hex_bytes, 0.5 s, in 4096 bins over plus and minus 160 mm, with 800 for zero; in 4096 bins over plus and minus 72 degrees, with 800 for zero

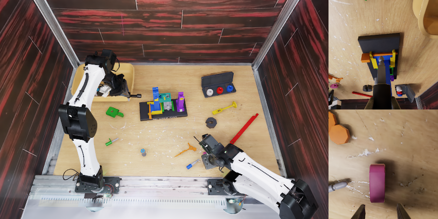R 210 950 251, -5 98 21, 95 -2 30, 36. L -189 796 535, 40 92 2, -3 -1 100, 19. Camera 981, -1 87 49, 100 1 0

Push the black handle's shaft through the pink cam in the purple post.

7FC7FE8838008008009EE800800800800800800FFF
